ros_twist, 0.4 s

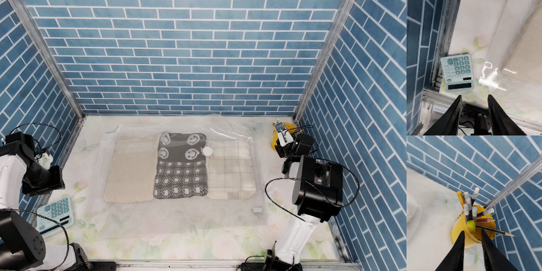R 502 -431 135, 95 -3 -30, 13 -85 51, 27. L 228 424 172, 15 6 -99, 36 -93 0, 43. Camera -143 -75 885, 65 -1 -76, 0 -100 1

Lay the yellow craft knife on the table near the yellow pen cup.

right_twist: {linear: {x: 0.001, y: 0.001, z: -0.002}, angular: {x: -0.01, y: 0.00, z: 0.00}}
right_gripper: {position: 0.026}
left_twist: {linear: {x: 0.000, y: 0.000, z: 0.000}, angular: {x: 0.00, y: 0.00, z: 0.00}}
left_gripper: {position: 0.044}
